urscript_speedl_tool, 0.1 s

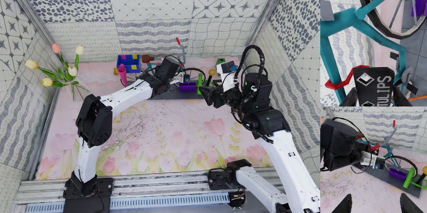R 175 538 410, -54 38 75, 84 15 53, 61. L 11 673 590, 3 56 83, -2 83 -56, 45. Camera 858, -1 86 51, 100 1 0

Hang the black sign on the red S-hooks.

speedl(in_tool([0.000, 0.000, 0.000, 0.00, 0.00, 0.00]), a=5) # right
rq_move(76) # right
speedl(in_tool([0.000, 0.000, 0.000, 0.00, 0.00, 0.00]), a=5) # left
rq_move(255) # left
